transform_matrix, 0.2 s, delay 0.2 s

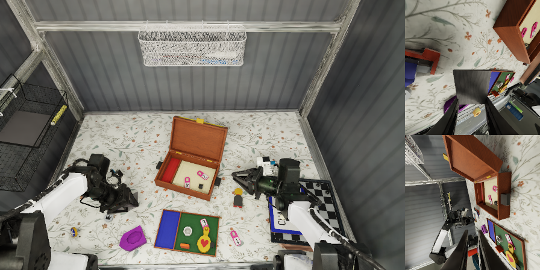R 282 -171 159, 49 82 -30, -21 -22 -95, 20. L 216 205 74, -1 -50 -87, 21 -85 49, 45. Camera -122 -49 882, 63 -1 -77, -2 -100 0
right matrix: 0.848 -0.214 0.485 0.282 -0.526 -0.217 0.822 -0.171 -0.071 -0.952 -0.297 0.159; gripper: 0.020
left matrix: 0.979 0.205 -0.012 0.216 0.172 -0.850 -0.498 0.205 -0.113 0.485 -0.867 0.074; gripper: 0.045

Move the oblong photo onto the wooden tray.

right matrix: 0.848 -0.215 0.485 0.282 -0.525 -0.217 0.823 -0.171 -0.072 -0.952 -0.297 0.158
left matrix: 0.990 0.144 -0.006 0.229 0.114 -0.811 -0.574 0.188 -0.087 0.567 -0.819 0.084; gripper: 0.000
